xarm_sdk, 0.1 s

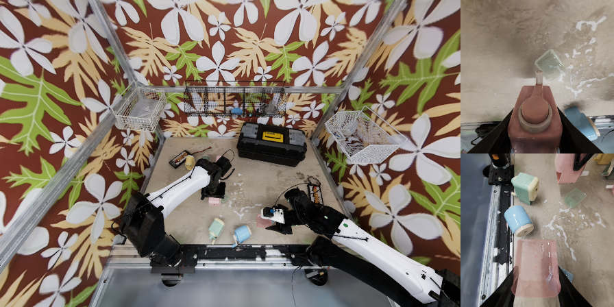R 117 -103 119, 6 66 -75, 100 -9 -1, 53. L 235 135 116, 1 0 -100, -7 -100 0, 54. Camera -44 63 795, 63 0 -78, 0 -100 0
right.set_servo_cartesian([116.6, -103.4, 119.0, -179.3, -41.1, 84.1])
right.set_gripper_position(480)
left.set_servo_cartesian([234.9, 135.2, 116.2, 180.0, -0.5, -4.0])
left.set_gripper_position(490)

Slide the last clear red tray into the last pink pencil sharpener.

right.set_servo_cartesian([116.8, -103.6, 118.9, -179.5, -41.1, 84.1])
right.set_gripper_position(108)
left.set_servo_cartesian([228.4, 120.1, 152.6, 180.1, 0.3, 7.9])
left.set_gripper_position(114)
